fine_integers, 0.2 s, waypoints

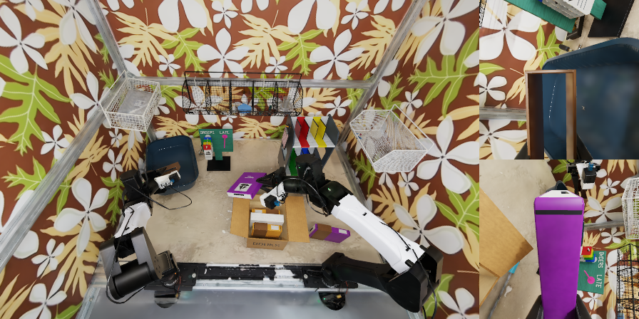R 253 -33 279, 32 84 -44, 44 29 85, 22. L 367 371 177, 90 -23 -36, -42 -34 -84, 26. Camera -130 44 880, 63 0 -77, 1 -100 1
25263,-3271,27923,8767,24982,16444,2193,36741,37075,17740,-17470,14297,-13954,2627

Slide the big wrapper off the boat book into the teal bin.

25259,-3273,27919,8762,24983,16442,0,38885,39668,16252,-18169,13696,-13582,2136
